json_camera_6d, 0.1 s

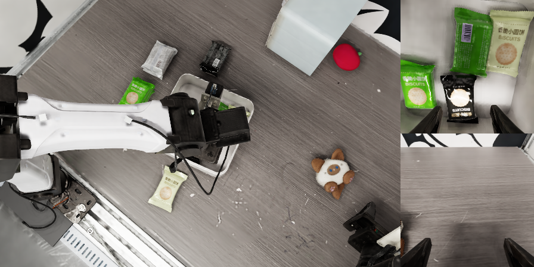R 390 183 687, 58 -51 63, 76 63 -18, 85. L -2 15 726, 8 6 99, 93 36 -10, 57. Camera 763, 0 -24 -97
{"right": {"position": [0.390, 0.183, 0.687], "rotation": [0.307, -0.581, -0.754, 0.755, 0.631, -0.179], "gripper": 0.085}, "left": {"position": [-0.002, 0.015, 0.726], "rotation": [0.361, -0.932, 0.027, 0.929, 0.357, -0.097], "gripper": 0.057}}

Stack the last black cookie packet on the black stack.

{"right": {"position": [0.390, 0.183, 0.687], "rotation": [0.307, -0.581, -0.754, 0.755, 0.631, -0.179], "gripper": 0.085}, "left": {"position": [-0.008, 0.021, 0.756], "rotation": [0.298, -0.954, 0.037, 0.953, 0.295, -0.068], "gripper": 0.058}}
